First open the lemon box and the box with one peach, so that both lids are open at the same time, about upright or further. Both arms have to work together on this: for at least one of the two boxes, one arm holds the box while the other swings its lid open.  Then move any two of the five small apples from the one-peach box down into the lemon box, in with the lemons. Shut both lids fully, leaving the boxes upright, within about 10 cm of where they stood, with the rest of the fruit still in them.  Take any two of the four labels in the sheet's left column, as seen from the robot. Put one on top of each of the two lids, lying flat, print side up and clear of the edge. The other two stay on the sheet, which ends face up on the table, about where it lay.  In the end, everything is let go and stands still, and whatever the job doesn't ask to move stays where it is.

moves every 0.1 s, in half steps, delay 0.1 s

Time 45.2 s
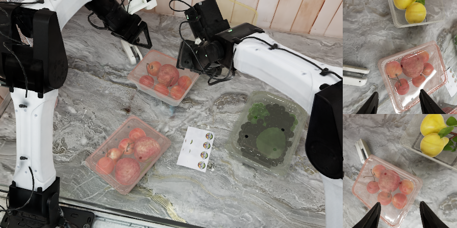C557 R514644382478580556596528498058 L480648402554584507561467428056

R496516499 L504512497
R491532498500504502500 L507530496500504500500
R489550496500506502500 L509546494500506500500
R491566494500510500500 L509552496500508500500
R497562496500510498500 L512550498500508500500
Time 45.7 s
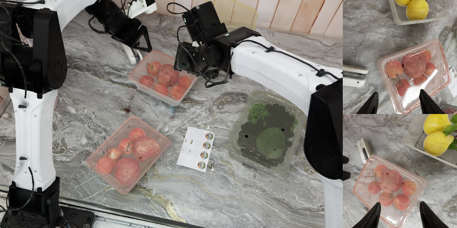C557 R512647381477579557596529498058 L480651401554584506561467428056

R502548502502508498500 L512542500502506500500
R505532507502508500500 L511540502
R508528509504506499500 L508542498
R509526504502506498500 L508532500
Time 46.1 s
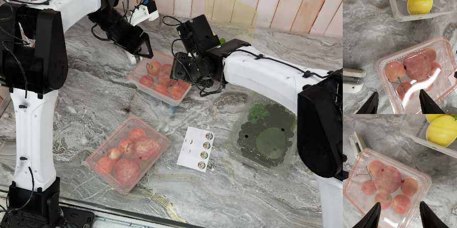C557 R510653381477579557595530497058 L481656401554584506559468426056

R511524502501506496500 L506524501
R512520500499506496500 L506518501
R512516500499504496500 L505518497
R512514498 L505518497
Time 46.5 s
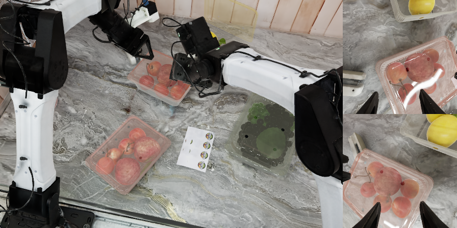C557 R510655382477579557595530497058 L481657401554584507559468426056

R512514498 L505518495
R512514498 L503518495
R510510498 L503518495
R506504501 L502518498
